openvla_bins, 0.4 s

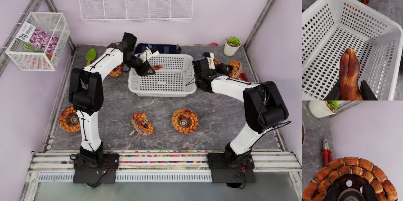R 366 -151 884, 80 -38 46, 36 -29 -88, 31. L 4 -151 923, 72 24 65, 37 66 -65, 25. Camera 872, -2 -51 -86

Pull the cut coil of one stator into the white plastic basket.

154 149 128 133 128 146 1 131 142 153 125 127 129 52
